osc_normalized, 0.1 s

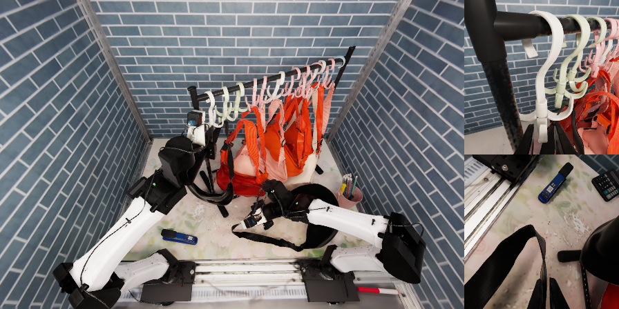R 153 4 146, -4 75 -66, 85 37 37, 7. L 318 136 477, 96 -27 -2, -27 -96 -1, 21. Camera -124 72 881, 64 -2 -77, -2 -100 1

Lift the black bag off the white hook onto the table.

[-0.001, -0.010, -0.053, -0.028, 0.044, 0.013, 1.00, 0.006, -0.001, -0.001, 0.000, 0.000, 0.000, 0.52]
